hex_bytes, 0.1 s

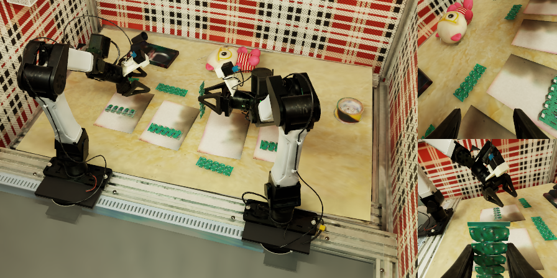R -12 895 1005, -95 10 30, 31 16 94, 36. L -215 949 1133, 78 55 29, 22 19 -96, 59. Camera 1068, 0 73 68, 100 0 0

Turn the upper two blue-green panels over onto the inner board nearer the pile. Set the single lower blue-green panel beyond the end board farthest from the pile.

7FB8057FC800800800B4F86588C83D79C8BF7C953F
